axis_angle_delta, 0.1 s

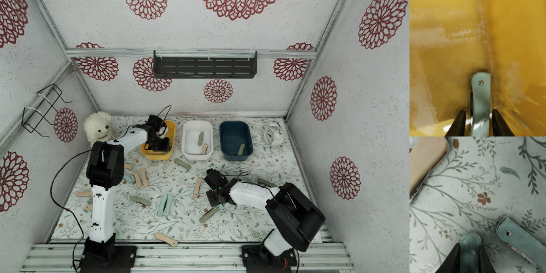R 235 -113 14, 33 14 -94, 39 -92 0, 22. L 496 144 24, 29 -26 -92, -19 -96 21, 29. Camera -125 -53 879, 64 -1 -77, -1 -100 1

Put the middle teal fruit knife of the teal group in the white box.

right position: 0.9 0.3 1.8; rotation: -0.43 0.86 0.28 1.4; gripper: 0.0
left position: -0.2 0.1 2.4; rotation: 0.16 0.96 0.24 0.2; gripper: 2.9
